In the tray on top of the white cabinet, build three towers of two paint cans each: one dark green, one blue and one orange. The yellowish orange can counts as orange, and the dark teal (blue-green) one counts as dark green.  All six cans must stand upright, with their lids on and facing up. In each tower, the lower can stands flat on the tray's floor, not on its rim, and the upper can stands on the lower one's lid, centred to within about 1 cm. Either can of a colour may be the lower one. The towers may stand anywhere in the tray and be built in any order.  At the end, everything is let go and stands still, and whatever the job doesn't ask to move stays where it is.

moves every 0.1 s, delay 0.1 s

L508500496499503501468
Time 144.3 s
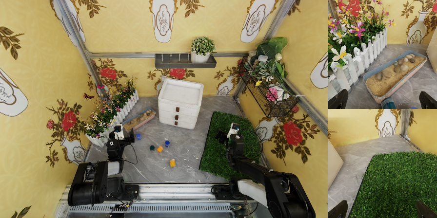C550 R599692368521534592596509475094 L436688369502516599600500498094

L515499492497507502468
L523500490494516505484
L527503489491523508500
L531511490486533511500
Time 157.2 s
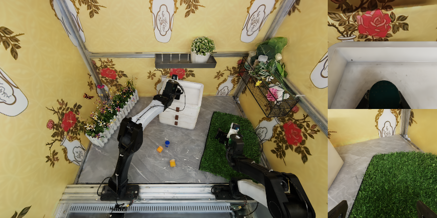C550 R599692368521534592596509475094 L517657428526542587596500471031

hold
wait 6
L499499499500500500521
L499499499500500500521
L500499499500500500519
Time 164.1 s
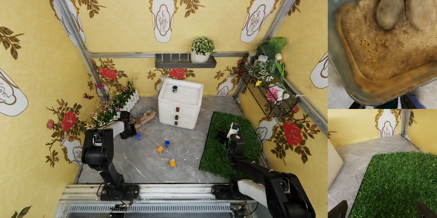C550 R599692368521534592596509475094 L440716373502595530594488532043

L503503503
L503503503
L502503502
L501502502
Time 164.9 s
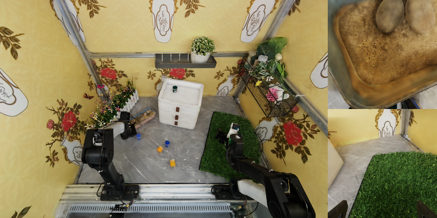C550 R599692368521534592596509475094 L440717374502595532593486533043

hold
hold
L500500499500501501460
L500500499500501501460
L500500499499500501469
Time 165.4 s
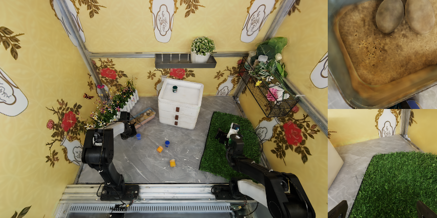C550 R599692368521534592596509475094 L440717374502595532593486533032

L500500499500500500469
L500500499500500500469
L498499494
L496498488
L493498478
L492497470
L491497470
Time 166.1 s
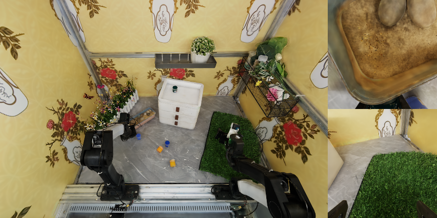C550 R599692368521534592596509475094 L440717372502594533593486533032

L492497474
L495498481
L496499485
L497499489
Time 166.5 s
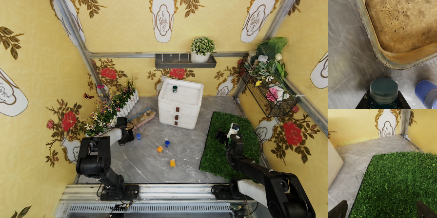C550 R599692368521534592596509475094 L438717365502594533593486533032

L497500491
L497500492
L497500493
L497500493
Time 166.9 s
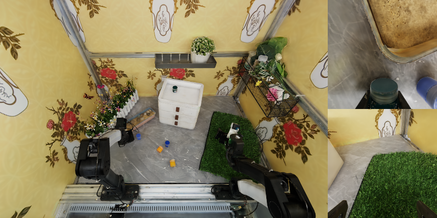C550 R599692368521534592596509475094 L438717364503594534594486533032

L497500493
L497500493
L497500493
L498500493
L499500495
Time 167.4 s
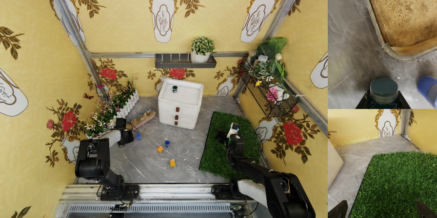C550 R599692368521534592596509475094 L438717363503594534594485532032

L500499496
L500499498
hold
hold
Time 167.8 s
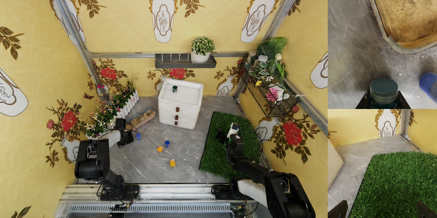C550 R599692368521534592596509475094 L437717362503595532594486532032

hold
hold
L500499501500500500521
L499499501500500500521
L499499502500500500519
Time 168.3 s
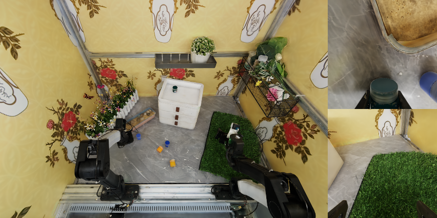C550 R599692368521534592596509475094 L437717361503595531594486532042

L499498504
L500498506
L500498506
L499497506494501501500
L499497506486501501500
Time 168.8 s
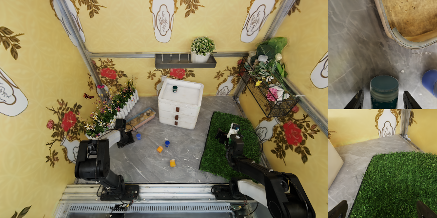C550 R599692368521534592596509475094 L437717361503595530594487533051

L499499505477502501500
L499505497471502501500
L501510486471502501500
L501511480474502501500
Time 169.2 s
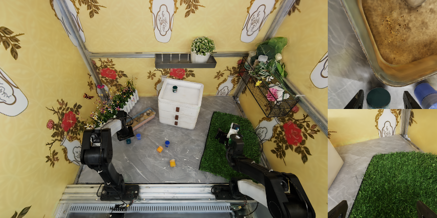C550 R599692368521534592596509475094 L437715367503599515594493533051

L502508478481502501500
L501505483487501501500
L501503487492501501500
L501503491494501501500
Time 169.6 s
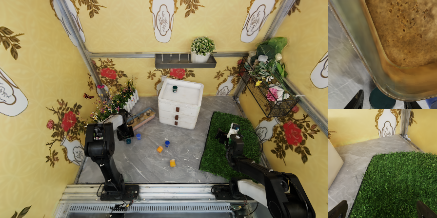C550 R599692368521534592596509475094 L436717365502600500594498533051

L501504493495501501500
L502503495496501500500
L502503496497500500500
L502502497
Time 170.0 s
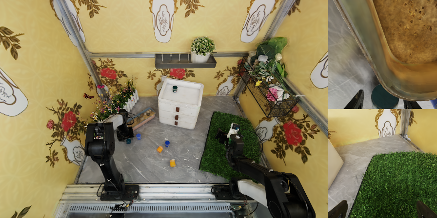C550 R599692368521534592596509475094 L436717363501600497594500533051

L502501499
hold
hold
hold
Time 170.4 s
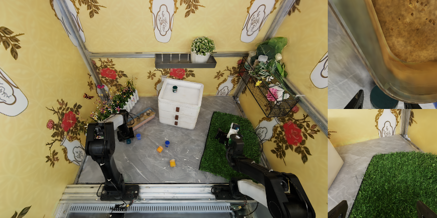C550 R599692368521534592596509475094 L436718363501600496594500533051

hold
hold
L500500500500500500460
L500500500500500500460
L500500500500500500467
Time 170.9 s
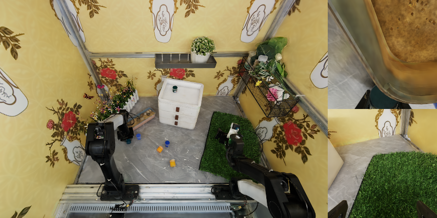C550 R599692368521534592596509475094 L436718363501600496594500533032

L500500500500500500469
L500500500500500500469
L500500500500500500469
L500490500
L501481500
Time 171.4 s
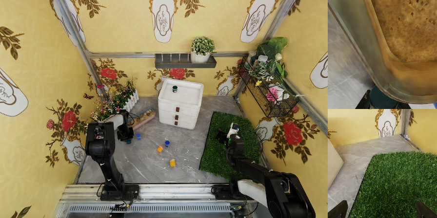C550 R599692368521534592596509475094 L436717363501600496594500533032

L505462501505501502490
L509447500510503505490
L521430501521505508490
L529420504530507510490
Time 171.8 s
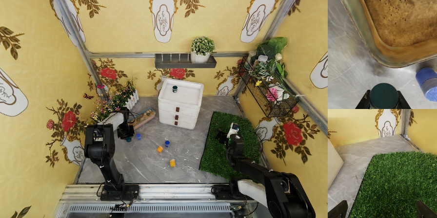C550 R599692368521534592596509475094 L439709363499600500595501530032

L539423507536508510490
L543433506536507509490
L547443511537506507490
L548445519539506505490
